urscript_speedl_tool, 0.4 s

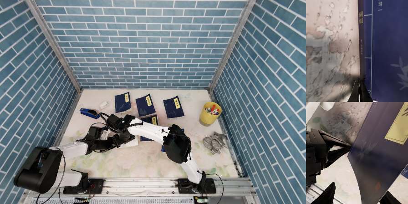R -170 790 349, -23 97 6, 80 16 57, 67. L -229 874 365, 56 76 32, 78 -62 9, 0. Camera 887, 1 77 64, 100 -1 0

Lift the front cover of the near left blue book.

speedl(in_tool([0.028, -0.007, -0.007, 0.12, 0.26, 0.35]), a=5) # right
rq_move(77) # right
speedl(in_tool([0.000, -0.001, 0.002, 0.01, 0.00, 0.00]), a=5) # left
rq_move(255) # left
